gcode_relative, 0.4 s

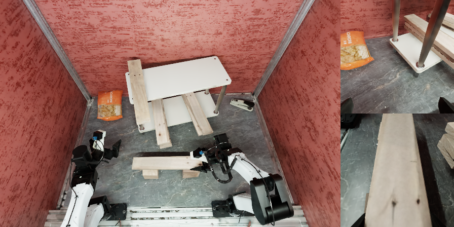R 202 -121 108, 2 85 -52, 100 0 3, 65. L 302 279 187, 88 -33 -33, -34 -94 4, 93. Camera -99 -18 1005, 56 0 -83, -3 -100 -2

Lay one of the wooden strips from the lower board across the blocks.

T1 G91 G1 X1.4 Y0.2 Z-11.3 A-2.3 B0.1 C0.1 S47.0
T2 G91 G1 X5.2 Y0.0 Z-6.8 A0.0 B0.2 C-0.8 S93.1
